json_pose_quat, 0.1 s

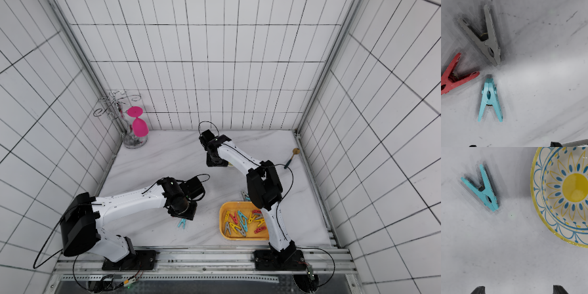R 413 -52 105, 33 -2 -94, -2 -100 1, 48. L 157 79 92, 5 -6 -100, -22 -97 5, 46. Camera -134 -63 887, 64 0 -77, 0 -100 0
{"right": {"position": [0.413, -0.052, 0.105], "rotation": [0.008, 0.986, -0.009, 0.166], "gripper": 0.048}, "left": {"position": [0.157, 0.079, 0.092], "rotation": [0.026, 0.993, -0.110, 0.030], "gripper": 0.046}}

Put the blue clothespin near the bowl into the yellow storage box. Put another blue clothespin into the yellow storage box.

{"right": {"position": [0.433, -0.036, 0.097], "rotation": [0.037, 0.983, 0.074, 0.162]}, "left": {"position": [0.151, 0.103, 0.089], "rotation": [0.007, 0.992, -0.123, 0.004], "gripper": 0.047}}
